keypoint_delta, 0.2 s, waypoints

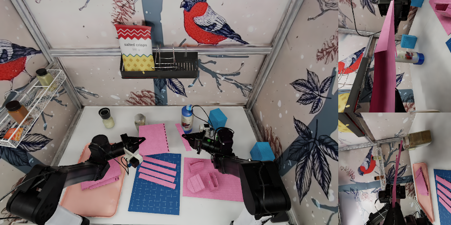R 59 678 461, -90 6 43, -1 99 -15, 2. L -133 678 444, 88 7 47, 0 99 -16, 3. Camera 875, -1 74 67, 100 2 0

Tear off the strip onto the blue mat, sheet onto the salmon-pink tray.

R500500500500504499500495500 L500499500502496497502504496
